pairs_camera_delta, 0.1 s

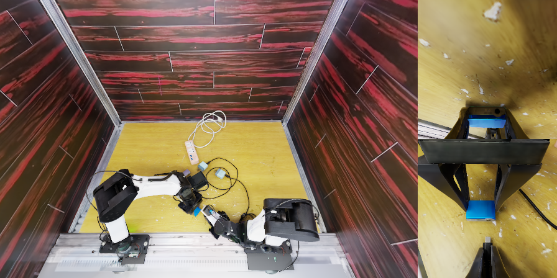R -5 370 828, -64 -3 77, 61 -62 49, 10. L -67 341 850, 20 74 64, 62 -60 50, 40. Camera 891, -1 -63 -78

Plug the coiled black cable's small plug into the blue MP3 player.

R: position x=-1 y=+0 z=-1 rotation rx=+0.3 ry=-0.4 rz=-0.3 grip=-7 | L: position x=+0 y=+2 z=+0 rotation rx=+0.1 ry=+0.0 rz=-0.4 grip=-7
